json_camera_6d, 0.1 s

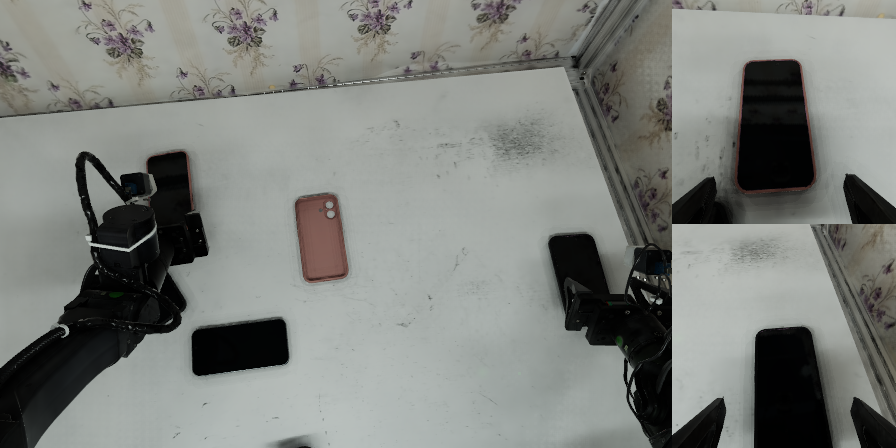R 393 92 703, 3 -51 86, 100 0 -3, 92. L -273 -4 772, -9 -47 88, 99 -15 3, 92. Camera 761, 0 -37 -93
{"right": {"position": [0.393, 0.092, 0.703], "rotation": [-0.014, -0.863, -0.505, 1.000, 0.001, -0.030], "gripper": 0.092}, "left": {"position": [-0.273, -0.004, 0.772], "rotation": [-0.119, -0.873, -0.474, 0.988, -0.149, 0.027], "gripper": 0.092}}

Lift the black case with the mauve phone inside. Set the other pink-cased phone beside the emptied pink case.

{"right": {"position": [0.390, 0.103, 0.719], "rotation": [-0.072, -0.855, -0.514, 0.997, -0.081, -0.004], "gripper": 0.092}, "left": {"position": [-0.280, -0.015, 0.765], "rotation": [-0.126, -0.846, -0.518, 0.982, -0.181, 0.058], "gripper": 0.093}}
